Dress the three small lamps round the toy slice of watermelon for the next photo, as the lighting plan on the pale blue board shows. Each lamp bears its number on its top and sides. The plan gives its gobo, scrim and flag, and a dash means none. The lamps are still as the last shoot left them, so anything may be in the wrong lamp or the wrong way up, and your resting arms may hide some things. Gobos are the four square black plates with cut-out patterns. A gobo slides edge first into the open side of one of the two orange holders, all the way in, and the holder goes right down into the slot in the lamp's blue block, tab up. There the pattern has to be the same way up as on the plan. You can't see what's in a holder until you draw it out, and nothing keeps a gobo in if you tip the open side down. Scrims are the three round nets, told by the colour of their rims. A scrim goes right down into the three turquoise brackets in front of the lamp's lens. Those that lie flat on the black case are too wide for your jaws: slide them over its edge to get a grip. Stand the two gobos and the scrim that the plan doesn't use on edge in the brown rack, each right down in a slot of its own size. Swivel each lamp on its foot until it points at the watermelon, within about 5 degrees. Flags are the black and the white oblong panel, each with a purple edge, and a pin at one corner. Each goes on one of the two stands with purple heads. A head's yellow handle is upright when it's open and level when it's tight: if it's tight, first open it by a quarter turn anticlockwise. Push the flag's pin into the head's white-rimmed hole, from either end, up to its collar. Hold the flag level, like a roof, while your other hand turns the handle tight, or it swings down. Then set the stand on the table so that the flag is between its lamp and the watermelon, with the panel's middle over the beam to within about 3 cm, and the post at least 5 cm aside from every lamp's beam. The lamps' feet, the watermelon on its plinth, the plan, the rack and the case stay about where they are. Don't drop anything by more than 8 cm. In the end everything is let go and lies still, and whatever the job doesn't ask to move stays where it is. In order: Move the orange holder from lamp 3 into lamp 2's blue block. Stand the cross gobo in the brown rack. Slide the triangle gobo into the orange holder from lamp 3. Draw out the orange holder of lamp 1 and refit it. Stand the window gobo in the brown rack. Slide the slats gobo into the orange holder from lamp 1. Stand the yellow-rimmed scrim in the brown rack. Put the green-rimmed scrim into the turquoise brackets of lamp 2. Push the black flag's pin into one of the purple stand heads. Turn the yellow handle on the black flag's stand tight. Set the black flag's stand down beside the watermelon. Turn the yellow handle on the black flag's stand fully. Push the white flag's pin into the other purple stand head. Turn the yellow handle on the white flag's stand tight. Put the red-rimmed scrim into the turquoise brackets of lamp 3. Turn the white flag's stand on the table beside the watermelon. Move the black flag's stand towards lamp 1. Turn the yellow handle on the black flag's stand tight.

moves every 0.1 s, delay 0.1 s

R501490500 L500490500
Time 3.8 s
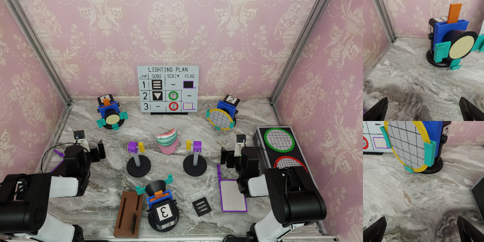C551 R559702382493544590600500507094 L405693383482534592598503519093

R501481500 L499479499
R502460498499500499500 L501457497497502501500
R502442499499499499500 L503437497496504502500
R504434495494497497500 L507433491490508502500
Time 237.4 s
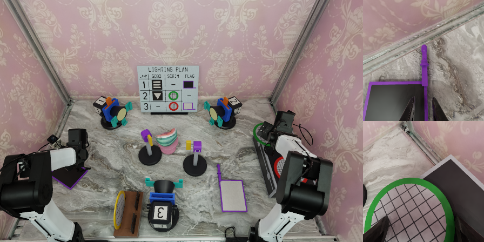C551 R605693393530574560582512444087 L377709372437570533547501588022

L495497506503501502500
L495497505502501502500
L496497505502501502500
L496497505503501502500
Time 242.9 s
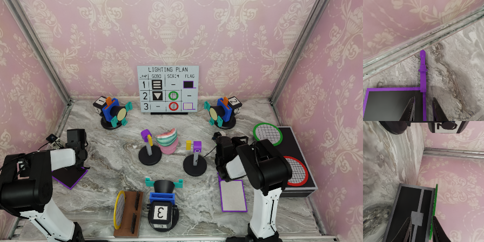C551 R575699391568521571511402518027 L375709374436568535548500588022

R516478499510509498500
R514477499510509499500
R514478498510510499500
R514479497509510499500
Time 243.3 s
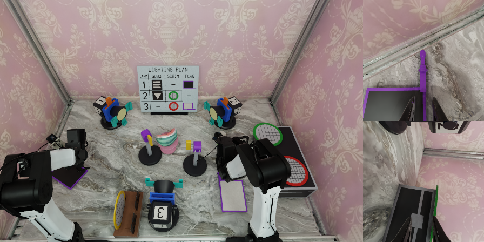C551 R576700392567520571510402518027 L375709374436568535548500588022

R515479497509510499500
R514481496508510499500
R512484495506509498500
R508488495505506499500
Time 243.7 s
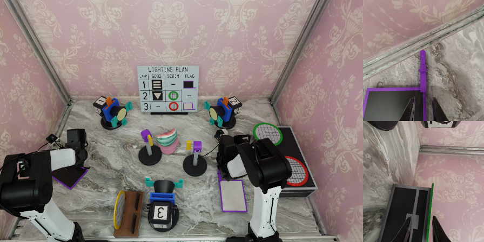C551 R578697392570517569511401513027 L375709374436568535548500588022

R505491496503504499500
R503494497502503499500
R501496498
R500497499
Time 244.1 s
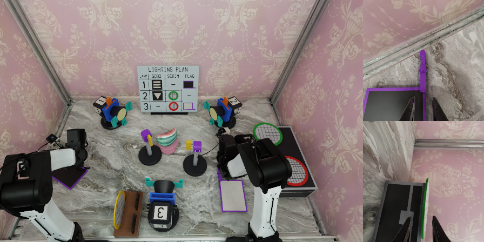C551 R580695391574514566510401509027 L375709374436568535548500588022

R499498500
R498499501
hold
R499501501
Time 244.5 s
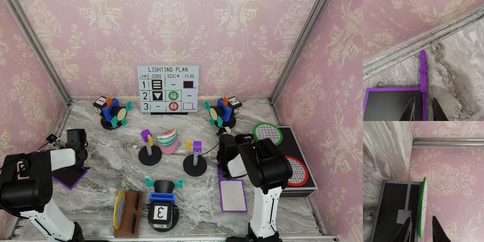C551 R580694391574513566510401508027 L375709374436568535548500588022

R499501501
hold
R499501501
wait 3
R505502505
R511503509
R517503513
R519506515
R514510514
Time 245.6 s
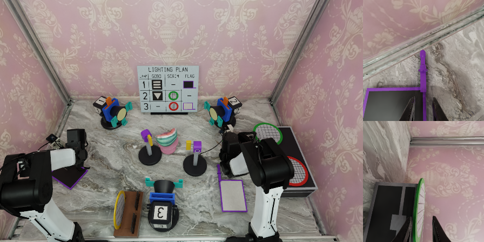C551 R584692394575512565511401507027 L375709374436568535548500588022

R510512512497498499500
R505511508497498499500
R502509505
R501510502498499500474
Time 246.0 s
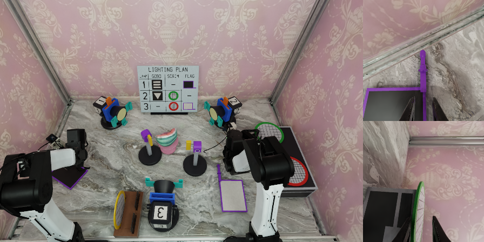C551 R587693397574512566510401507027 L375709374436568535548500588022

R500510501498499500474
R501510501498499500491
R501511501
R501511500
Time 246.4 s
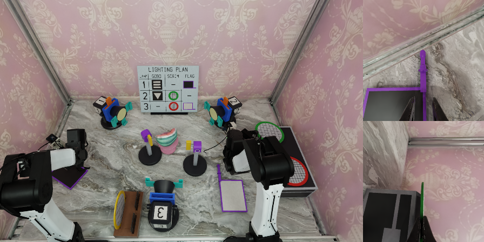C551 R587693397574512566510401506004 L375709374436568535548500588022

R501511500497499500500
R501505499497499500498
R501498499496500500498
R501490498496500500498
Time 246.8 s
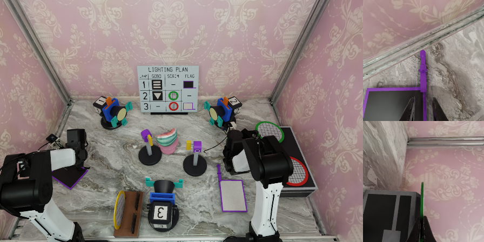C551 R587693398574511566510401505004 L375709374436568535548500588022

R501482498496500500498
R500478498
R500474499
R500475499503500501498
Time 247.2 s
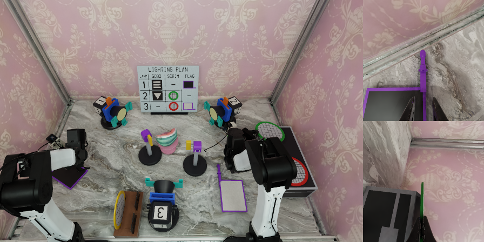C551 R587692397573515566509401513004 L375709374436568535548500588022

R500476500505501501498
R500478500506501501498
R501478500507502501498
R501477500507502501498
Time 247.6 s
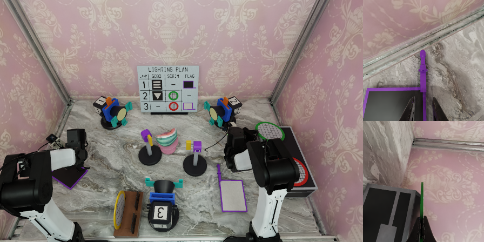C551 R587691397573517566509402515004 L375709374436568535548500588022

R501477500507502501498
R501479501507502501498
R500485501506501501498
R501493499503501500498
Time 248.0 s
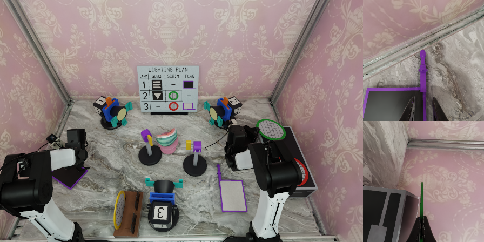C551 R587687398573515567510401511004 L375709374436568535548500588022

R501498498
R501499498
hold
hold
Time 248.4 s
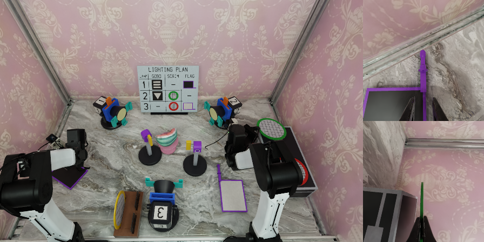C551 R587686398573514566510401510004 L375709374436568535548500588022

hold
hold
R500502499
R500502499
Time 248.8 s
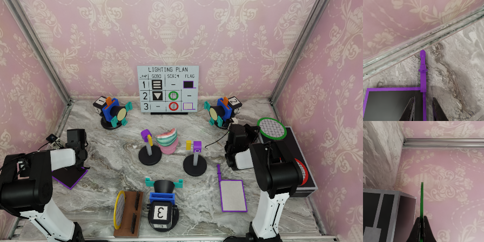C551 R587685398574513567510401508004 L375709374436568535548500588022

R500503499
R500503499
R491495499
R482486500499499500497
R472469503498497502497
R461456507499494505497
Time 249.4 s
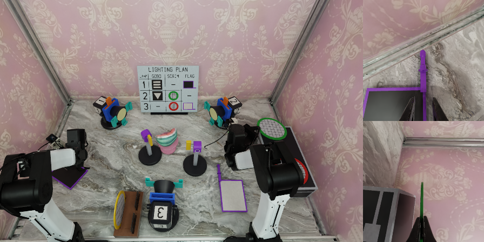C551 R585684397574513566509401509004 L375709374435568535548500588022

R459446514498491510497
R461447515495489513497
R466462514489487516497
R468477512485485518497
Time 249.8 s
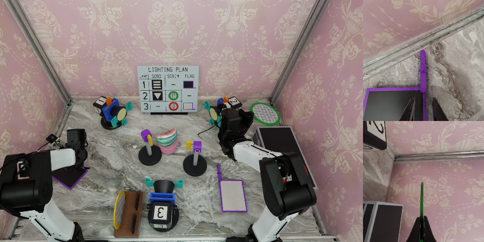C551 R574662401566516573518402505004 L375709374436568535548500588022

R470491508483485521497
R471498505483486523497
R471501502484487525497
R471500500485489526497
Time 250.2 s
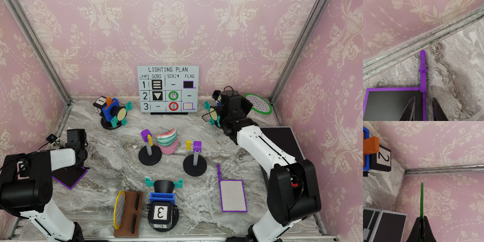C551 R566653405552534578535408517004 L375709374435568535548500588022

R471502499486490527497
R470505499486491527497
R470512501485492527497
R471517502484494527497
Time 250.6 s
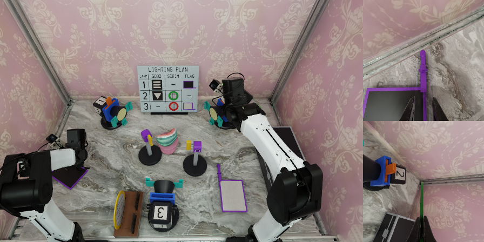C551 R558646406533550580554420527004 L375709374435568535548500588022

R472518502484495528497
R471516502485495528497
R471515503486496529497
R470514504486496529497
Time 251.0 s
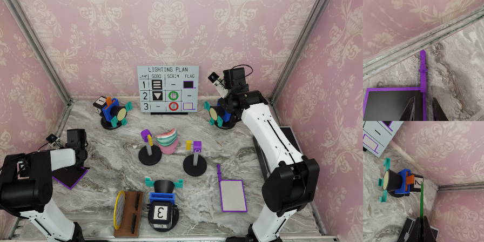C551 R551647408515564575570439538004 L375709374435568535548500588022

R469514506487496530497
R469515508487496530497
R470515511488496530497
R471515514489496530497
